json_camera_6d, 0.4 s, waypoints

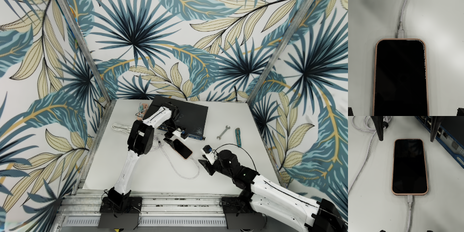R 155 234 790, -59 -8 80, 70 -55 46, 35. L 28 162 900, 39 85 35, -71 52 -48, 91. Camera 875, 2 -63 -78
{"right": {"position": [0.155, 0.234, 0.790], "rotation": [-0.401, -0.834, -0.379, 0.698, -0.546, 0.463], "gripper": 0.035}, "left": {"position": [0.028, 0.162, 0.900], "rotation": [0.593, 0.065, -0.802, -0.706, 0.520, -0.480], "gripper": 0.091}}

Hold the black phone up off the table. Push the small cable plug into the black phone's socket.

{"right": {"position": [0.155, 0.234, 0.790], "rotation": [-0.401, -0.834, -0.378, 0.698, -0.546, 0.463], "gripper": 0.036}, "left": {"position": [0.029, 0.157, 0.894], "rotation": [0.588, 0.074, -0.805, -0.708, 0.529, -0.468], "gripper": 0.092}}
